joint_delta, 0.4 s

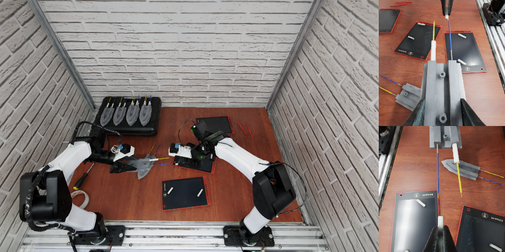R joints 33 92 70 -43 -35 -53, 259 -25 163, -3 67 -74, 100 5 0, 5. L joints 5 86 57 -61 55 89, 256 184 155, 5 -82 -58, -100 -8 2, 42. Camera -134 -58 910, 63 0 -78, 0 -100 1

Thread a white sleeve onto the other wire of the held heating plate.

R508500522486480504495 L500500500500500500458
